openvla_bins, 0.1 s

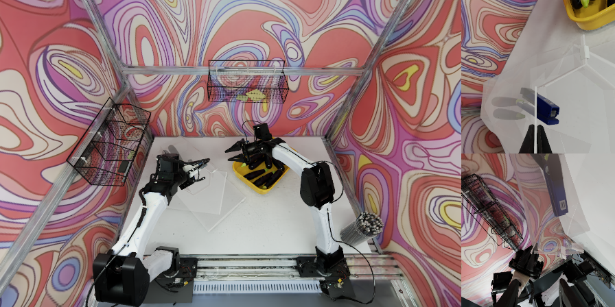R -7 8 880, -96 27 10, 29 88 38, 41. L -176 74 829, 22 -16 96, 50 87 3, 1. Camera 892, 0 -64 -77

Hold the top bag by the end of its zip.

126 140 132 126 129 128 101 128 128 128 128 128 128 2
